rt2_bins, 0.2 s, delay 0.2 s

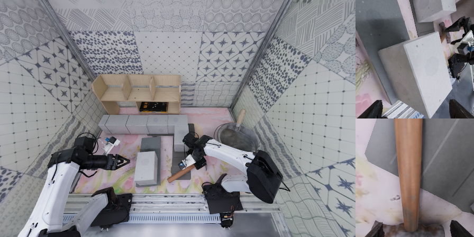R 162 -173 69, 0 4 -100, 91 41 2, 69. L 153 209 206, 17 -72 -67, -33 -69 65, 70. Camera -75 -44 804, 63 -6 -78, -10 -100 0

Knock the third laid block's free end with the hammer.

0 129 128 123 129 127 128 54 128 128 128 128 128 128 53
